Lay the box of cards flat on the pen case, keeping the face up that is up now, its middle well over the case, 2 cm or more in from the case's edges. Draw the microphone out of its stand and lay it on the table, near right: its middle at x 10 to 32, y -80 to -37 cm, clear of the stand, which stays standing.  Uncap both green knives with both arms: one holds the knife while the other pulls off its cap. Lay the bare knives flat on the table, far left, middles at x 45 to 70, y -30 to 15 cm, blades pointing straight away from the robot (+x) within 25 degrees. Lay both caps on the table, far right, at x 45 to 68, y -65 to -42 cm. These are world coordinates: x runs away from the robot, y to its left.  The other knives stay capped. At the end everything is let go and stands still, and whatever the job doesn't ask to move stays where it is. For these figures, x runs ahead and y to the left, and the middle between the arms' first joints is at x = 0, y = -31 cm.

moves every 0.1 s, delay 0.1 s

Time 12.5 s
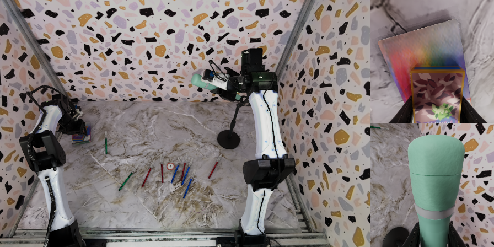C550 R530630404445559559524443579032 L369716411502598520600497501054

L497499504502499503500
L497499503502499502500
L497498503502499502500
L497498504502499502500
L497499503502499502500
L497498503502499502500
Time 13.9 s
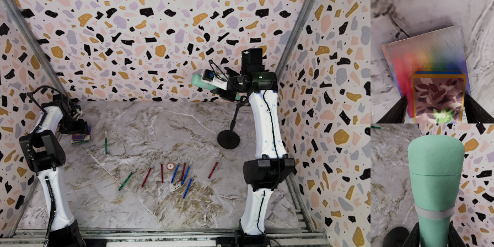C550 R530631404445559559524443579032 L368716413500597524600499502073

L501498497
R504499485497500498500 L503483496
R507499470494501496500 L504468494
R510500456491501494500 L506454494
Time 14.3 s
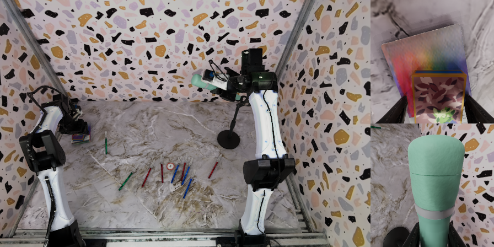C550 R531631402446561558524445580032 L369715412501597522600499502073

R509498462493501495500 L505460496
R510500460492501494500 L516473484500503499500
R511508459490501493500 L526486471498505499500
R514514454487502492500 L533487465500507499500
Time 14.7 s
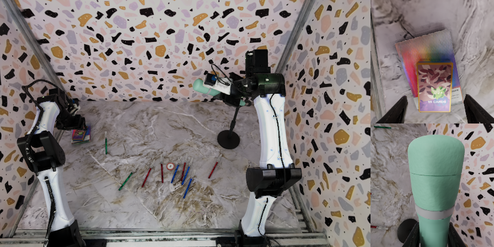C550 R532629390449566555523449583032 L372708407502598519600498501073

R512512464490502494500 L523481484505506501500
R512515465491502494500 L521481491508506501495
R512521465490502493500 L522487489508506501495
R513528461489502492500 L528494477505507500494
